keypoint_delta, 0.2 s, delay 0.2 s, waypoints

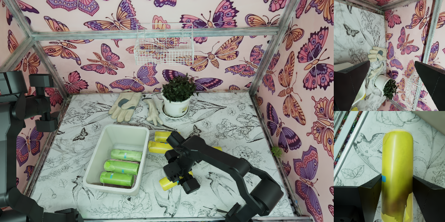R 30 820 303, -27 95 -15, -46 1 89, 43. L -400 508 472, 0 62 78, 2 -78 62, 86. Camera 883, -1 77 63, 100 1 0

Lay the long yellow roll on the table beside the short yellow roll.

R591483544477502519511501519 L500500500501500500501500500
